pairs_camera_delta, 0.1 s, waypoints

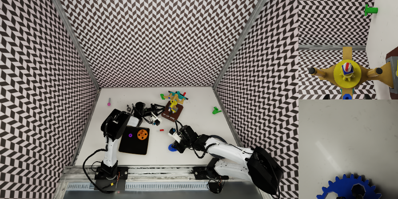R 165 312 826, -53 41 74, 62 -41 67, 11. L 101 68 884, 97 -19 15, 1 65 76, 33. Camera 881, -2 -63 -78

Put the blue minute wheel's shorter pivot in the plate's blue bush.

R: position x=+9 y=-19 z=-24 rotation rx=-0.1 ry=+0.0 rz=+0.0 grip=-11 | L: position x=+0 y=+0 z=-1 rotation rx=+0.0 ry=-0.2 rz=+0.0 grip=+1
